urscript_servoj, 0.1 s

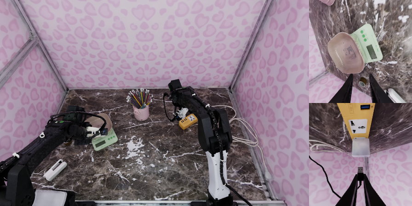R joints 17 123 102 -51 48 -112, 485 -283 139, 40 -65 -65, 85 53 0, 13. L joints -7 77 52 -40 0 80, 308 269 116, 40 -6 -91, -91 -8 -40, 37. Camera -132 -66 886, 64 2 -76, 1 -100 -2
servoj([0.2965, 2.1459, 1.7747, -0.8981, 0.8421, -1.9603]) # right
rq_move(218) # right
servoj([-0.1168, 1.3517, 0.9070, -0.6980, -0.0016, 1.3993]) # left
rq_move(151) # left

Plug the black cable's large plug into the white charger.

servoj([0.2913, 2.1434, 1.7680, -0.8880, 0.8400, -1.9658]) # right
rq_move(255) # right
rq_move(155) # left
